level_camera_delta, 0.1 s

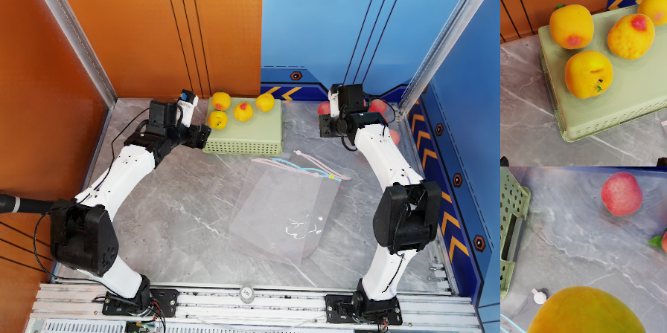R 241 755 596, -6 79 61, 100 1 9, 51. L -172 726 570, 30 63 71, 93 -2 -38, 87. Camera 933, -1 86 51, 100 1 0

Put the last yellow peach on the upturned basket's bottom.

R463497513499495499496 L486487477516505495501
